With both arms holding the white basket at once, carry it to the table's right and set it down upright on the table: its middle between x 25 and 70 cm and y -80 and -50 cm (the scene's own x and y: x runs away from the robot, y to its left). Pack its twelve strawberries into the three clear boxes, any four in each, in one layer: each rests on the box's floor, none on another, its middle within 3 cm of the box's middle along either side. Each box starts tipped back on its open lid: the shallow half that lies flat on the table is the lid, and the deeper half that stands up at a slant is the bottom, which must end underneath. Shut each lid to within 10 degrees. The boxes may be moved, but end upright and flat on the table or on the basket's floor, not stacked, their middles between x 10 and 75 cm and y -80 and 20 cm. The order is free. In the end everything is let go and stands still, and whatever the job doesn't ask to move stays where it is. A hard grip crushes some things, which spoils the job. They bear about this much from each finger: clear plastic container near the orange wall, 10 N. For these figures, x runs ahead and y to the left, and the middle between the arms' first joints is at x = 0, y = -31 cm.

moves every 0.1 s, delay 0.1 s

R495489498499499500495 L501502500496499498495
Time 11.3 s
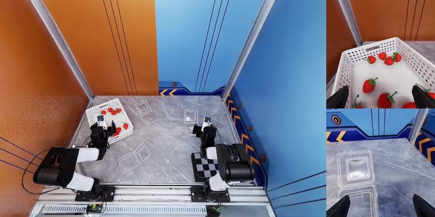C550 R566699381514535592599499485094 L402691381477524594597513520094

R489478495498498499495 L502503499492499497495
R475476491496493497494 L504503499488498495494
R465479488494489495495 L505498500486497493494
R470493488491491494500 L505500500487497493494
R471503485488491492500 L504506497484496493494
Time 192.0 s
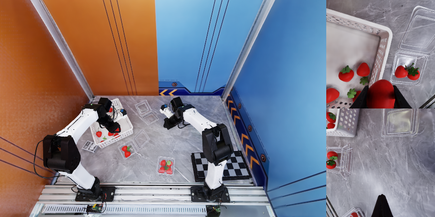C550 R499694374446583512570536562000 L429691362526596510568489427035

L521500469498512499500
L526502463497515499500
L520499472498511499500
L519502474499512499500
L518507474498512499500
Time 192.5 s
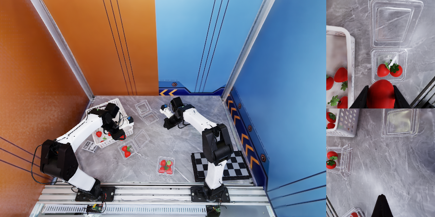C550 R499694374446583512570536562000 L437693352527596504556487418035

L519511471498514499500
L517506479499512498500
L511508489501507498500
L506509496502504498500
L505512497502502498500
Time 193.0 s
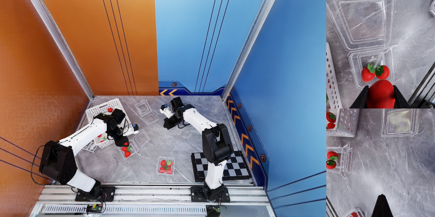C550 R499694374446583512570536562000 L442699344527596496547484413035

L504510498503502498500
L505508499503502498500
L504506500503501498500
L504504501502501498500
L504504500
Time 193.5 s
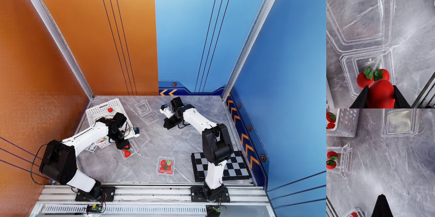C550 R499694374446583512570536562000 L443704343527596497545484412035

L504504499
L503504498
L502502499
hold
hold
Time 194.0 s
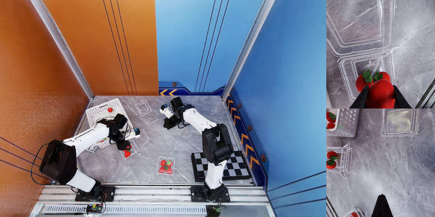C550 R499694374446583512570536562000 L444705343528596498544485412035

hold
hold
hold
hold
L504509501
L509519503
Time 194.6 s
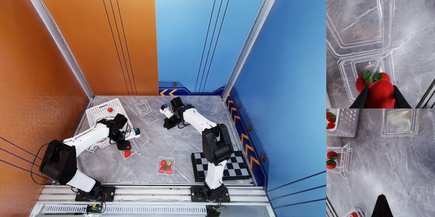C550 R499694374446583512570536562000 L444705343529596498544485412035

L512527505
L514532507
L510528508
L507523508
L503519508
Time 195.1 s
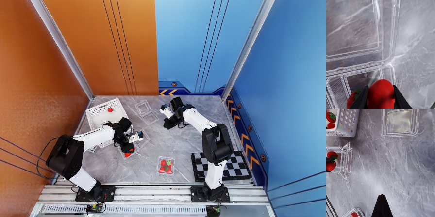C550 R499694374446583512570536562000 L448715343528596496544483412035

L502519506
L501515504
L500510503
L501505503
L500504503
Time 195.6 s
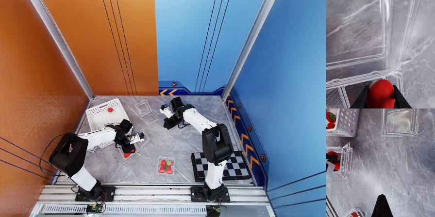C550 R499694374446583512570536562000 L449719344529596498544485412035

L500505501500500501514
L499505501500500502506
L499504500
L498503500
L498502501
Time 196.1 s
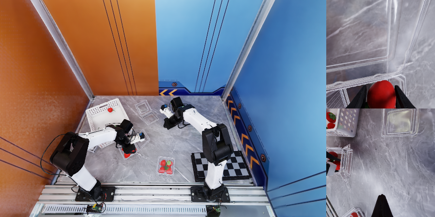C550 R499694374446583512570536562000 L449720344529596498544484412041

L498501501
L498501501
hold
hold
L500489500
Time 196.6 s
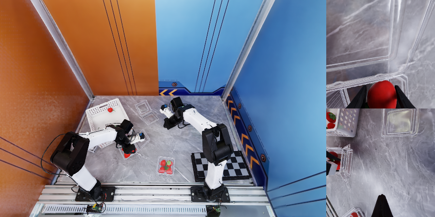C550 R499694374446583512570536562000 L449720344528596498545485412041

L500478500
L500464500
L501450502
L499437502
L496430499
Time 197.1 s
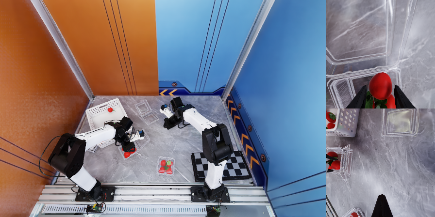C550 R499694374446583512570536562000 L449710346528596499544486411041

L483446504499501500508
L470465509497502502508
L462482512496502503505
L462490515496504503500
L464494517497506502500
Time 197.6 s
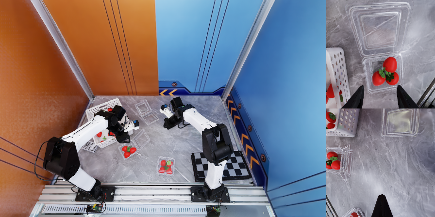C550 R499694374446583512570536562000 L440696353527596500547487413049

L465494520498507502500
L465493521499507501500
L465492522499508502500
L465493521499507502500
L465496521499507502500
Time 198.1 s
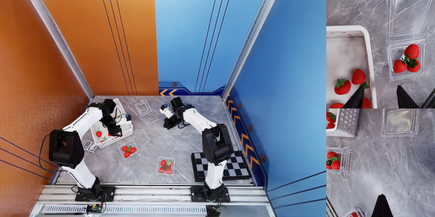C550 R499694374446583512570536562000 L426695364524597499544488411049

L466498519499507502500
L469499517498507502500
L477498512498506501500
L485504506499505500500
L491508500499504500500
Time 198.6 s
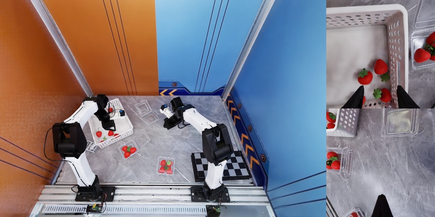C550 R499694374446583512570536562000 L416697373522598498541488410049

L494511499499503500500
L495514500
L495514501
L494512501
L494510501
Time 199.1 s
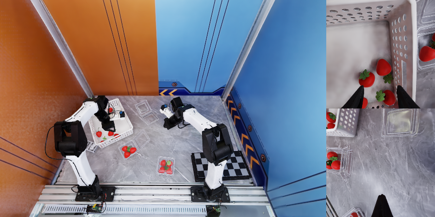C550 R499694374446583512570536562000 L415701373522598497539488409049

L495510501
L495510501
L496508500
L496505499
L497503498
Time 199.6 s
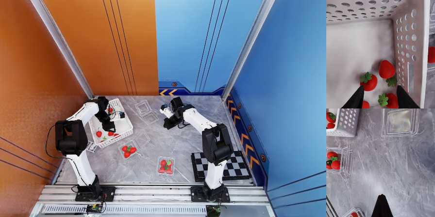C550 R499694374446583512570536562000 L414704374522598497539489409049

L497502497
L497502497
L499501498
L500501498
L501500498
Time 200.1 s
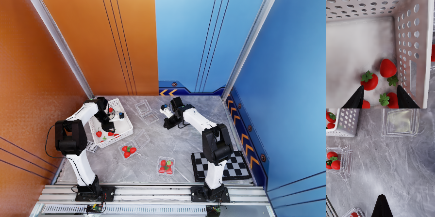C550 R499694374446583512570536562000 L413704374522598497539488409049

L501500498
L501500498
L501499498
hold
hold
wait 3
